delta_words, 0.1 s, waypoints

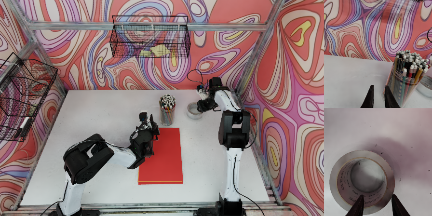R 240 834 684, -19 92 36, 91 3 40, 41. L -55 728 543, 4 1 100, 99 -17 -4, 15. Camera 894, 1 77 64, 100 -1 0

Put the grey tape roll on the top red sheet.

R right 14 up 8 away 11 tipaway 4 ccw 1 open 1 L down 1 tipaway 0
